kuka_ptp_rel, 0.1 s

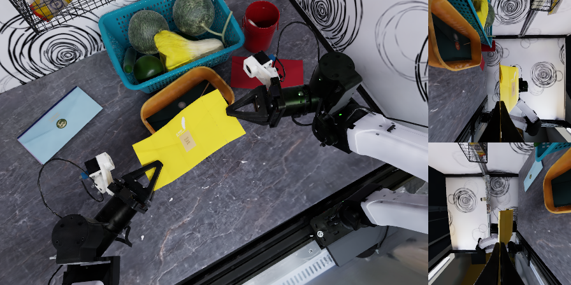R joints 5 77 33 39 -65 86, 311 -127 251, 34 94 -4, -3 -3 -100, 2. L joints -24 86 24 56 42 -86, 297 57 192, 42 -90 -7, 2 -6 100, 3. Camera 138 11 743, 26 -14 -96, -48 -88 0

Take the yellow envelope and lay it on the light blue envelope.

R: PTP_REL {A1 0.00, A2 0.00, A3 0.00, A4 0.00, A5 0.07, A6 -0.05}
R: GRIP(0.0)
L: PTP_REL {A1 -0.05, A2 -0.15, A3 -0.02, A4 -0.20, A5 -0.14, A6 0.05}
L: GRIP(0.0)
